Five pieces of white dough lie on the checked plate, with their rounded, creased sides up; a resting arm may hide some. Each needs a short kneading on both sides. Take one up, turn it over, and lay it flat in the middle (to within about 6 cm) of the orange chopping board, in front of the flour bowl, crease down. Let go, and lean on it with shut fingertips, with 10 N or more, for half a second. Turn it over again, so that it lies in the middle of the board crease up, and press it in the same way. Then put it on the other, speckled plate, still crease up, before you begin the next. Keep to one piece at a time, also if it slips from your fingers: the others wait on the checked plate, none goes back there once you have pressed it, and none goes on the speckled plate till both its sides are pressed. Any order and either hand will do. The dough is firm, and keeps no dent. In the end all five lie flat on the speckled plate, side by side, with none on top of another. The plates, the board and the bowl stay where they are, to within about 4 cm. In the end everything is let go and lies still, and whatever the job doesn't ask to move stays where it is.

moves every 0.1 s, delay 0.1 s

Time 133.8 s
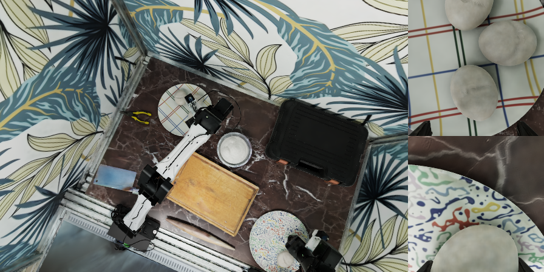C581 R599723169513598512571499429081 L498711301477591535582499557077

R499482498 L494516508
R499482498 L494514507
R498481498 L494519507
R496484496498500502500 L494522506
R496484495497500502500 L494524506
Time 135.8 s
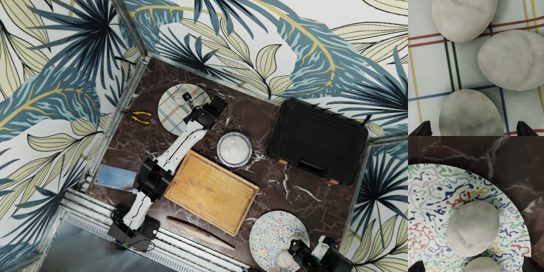C581 R598711168513598512570500429082 L495720306477590536582499557077

L500505499
hold
hold
hold
R495496505505495500510 L500500500500500500493
R489491510510491501510 L500500500500500500493
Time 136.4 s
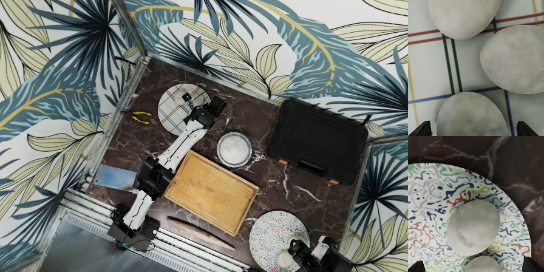C581 R598711168513598512570500429086 L495722306476591535582500557075

R484487515514487501506 L500500500500500500486
R481486516516485501500 L500500500500500500486
R479489517516483502500 L500500500500500500486
R479491517516483502500 L500500500500500500486
R478492518516483502500 L500486500500504494486
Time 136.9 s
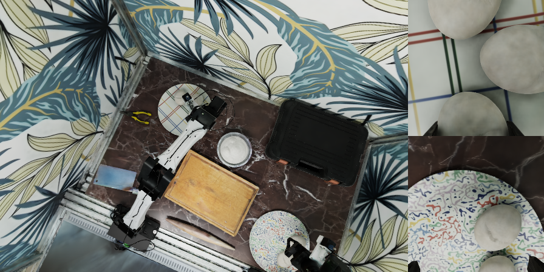C581 R593704173510595530579511440090 L495722306476591535582499557056

R478492519517482502500 L501471500500508488486
R478491521517482502500 L505461493500511482493
R479490521518482502500 L511450488501512477493
R478490522518482502500 L520443484504513475493
R478490522519482501500 L528439483507514472490
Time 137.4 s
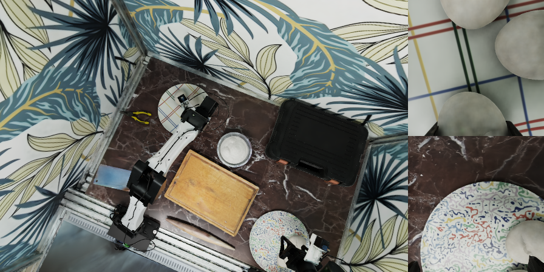C581 R586700179501587549588522459090 L492719301490595529586494551055

R477490523519482501500 L531444480507515472490
R477489524520482501500 L530450477506515472490
R478488524520482501500 L531456476506514472490
R478488524521482501500 L532457475506514472490
R477487525521482500500 L533458474507514471490
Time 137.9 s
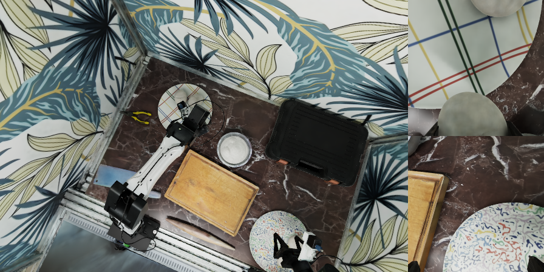C581 R577696187487575565594531484090 L499709287523594526587468537055

R476487525522482500500 L535456473508514470490
R476486525522482500500 L535457472508514470490
R478485524523482500500 L536456472508514470490
R478485524523482500500 L538457471509515469490
R477486524523482500500 L538458469508515469490
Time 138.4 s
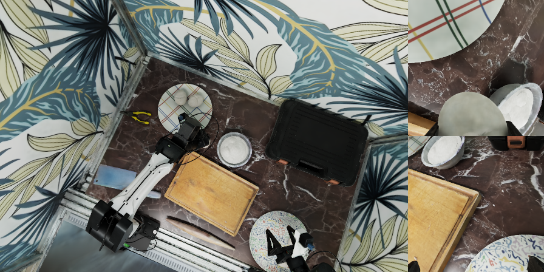C581 R569693194472559576594533509090 L505705273550584520580446527055

R476487524523482500500 L538458469508515468490
R475486524524482500500 L538456469508515468490
R476485523525482500500 L538455468508514467490
R476484523525482500500 L537454467508514466490
R477483522526482499500 L537454467507514466490
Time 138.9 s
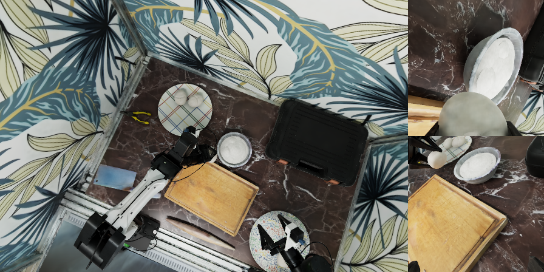C581 R562692201457545579590532531090 L512704260570570511568429518055

R476482521526482499500 L536453467507515466490
R476483520527482499500 L536452466507515465490
R475482518528483499500 L534451464508515465490
R476481517528483499500 L533450463508515464490
R476481516528483500500 L532448464508515464490
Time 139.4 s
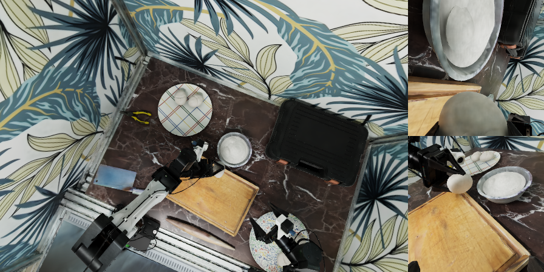C581 R553693209441529576581526553090 L520703245587549499549413512054

R476481515528483500500 L531449464508515464490
R476481514529483500500 L529454463507515464486
R480478511527485500500 L524458467506513468493
R484474510526488500500 L519457472507511471493
R487474507523489500500 L516453477508509473493
